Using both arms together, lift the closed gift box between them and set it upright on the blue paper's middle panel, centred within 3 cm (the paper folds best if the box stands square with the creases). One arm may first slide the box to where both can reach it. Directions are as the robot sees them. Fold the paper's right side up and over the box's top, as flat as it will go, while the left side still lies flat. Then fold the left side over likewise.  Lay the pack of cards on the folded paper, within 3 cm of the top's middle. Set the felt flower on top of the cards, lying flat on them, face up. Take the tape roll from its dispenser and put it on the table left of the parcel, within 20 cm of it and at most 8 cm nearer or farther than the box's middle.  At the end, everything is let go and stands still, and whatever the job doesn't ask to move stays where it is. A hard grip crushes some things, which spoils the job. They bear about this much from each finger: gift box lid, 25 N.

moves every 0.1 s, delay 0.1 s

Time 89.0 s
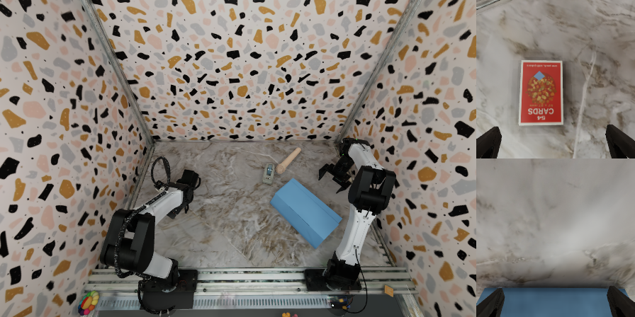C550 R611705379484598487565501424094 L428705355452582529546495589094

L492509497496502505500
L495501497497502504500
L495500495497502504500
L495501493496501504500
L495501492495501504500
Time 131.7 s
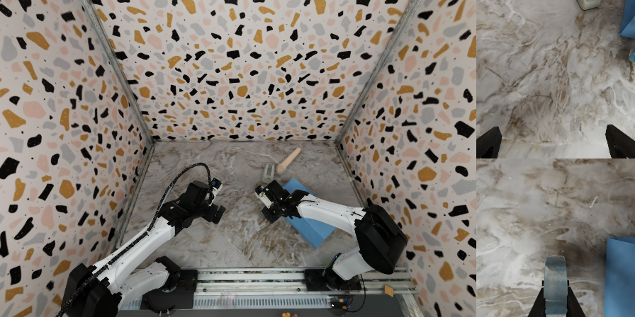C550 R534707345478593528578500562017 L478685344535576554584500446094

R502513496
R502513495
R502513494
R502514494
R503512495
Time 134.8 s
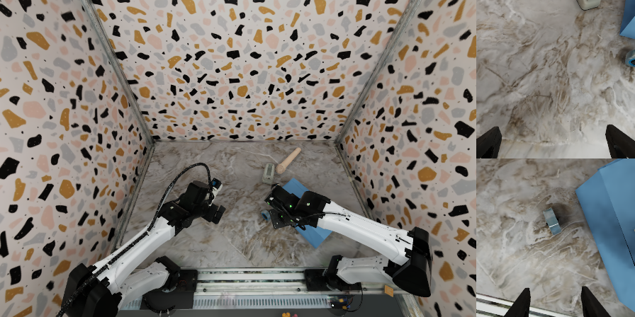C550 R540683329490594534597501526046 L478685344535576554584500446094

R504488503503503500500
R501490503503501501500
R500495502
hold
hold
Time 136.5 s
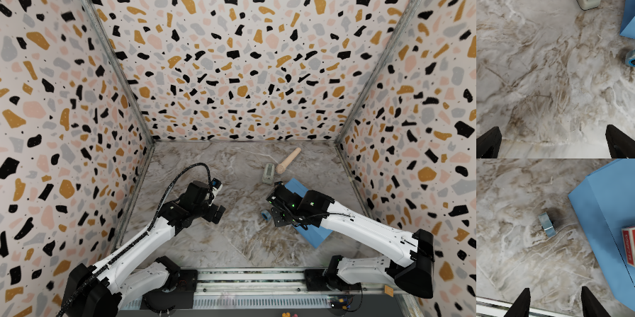C550 R541680330491592537597500523046 L478685344535576554584500446094

done
